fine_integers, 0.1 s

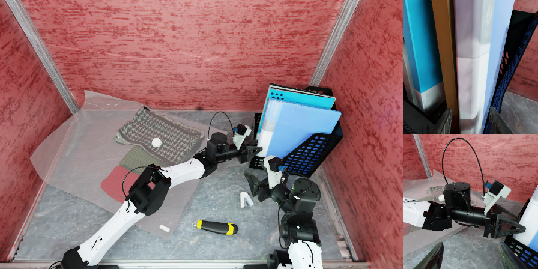R 269 -240 213, 85 49 -17, 50 -87 -1, 60. L 440 -289 116, 27 -96 -2, -93 -27 24, 46. Camera -127 -60 872, 64 -1 -77, 0 -100 1
26927,-23994,21293,-21007,-5487,-17680,5956,44023,-28914,11583,15012,-8804,12209,4614

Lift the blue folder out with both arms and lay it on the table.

26922,-23992,21273,-21005,-5490,-17678,5920,43019,-29510,13964,14627,-8788,12499,4641
